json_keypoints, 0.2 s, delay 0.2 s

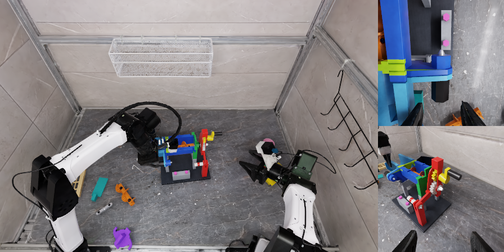R 287 -287 217, 65 72 -25, 74 -67 0, 60. L 306 58 168, 4 -25 -97, -99 -15 0, 44. Camera -115 -77 873, 65 1 -76, 1 -100 0
{"right": {"points": [208.7, -372.6, 246.7, 257.4, -259.6, 217.3, 316.6, -313.6, 217.0]}, "left": {"points": [301.7, 88.2, 283.9, 274.7, 53.7, 167.7, 337.9, 63.0, 167.8]}}

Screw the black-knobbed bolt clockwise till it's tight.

{"right": {"points": [208.8, -372.7, 246.7, 257.3, -259.5, 217.6, 316.6, -313.5, 217.1]}, "left": {"points": [302.0, 83.0, 275.6, 279.7, 49.4, 159.4, 332.9, 56.7, 159.5]}}
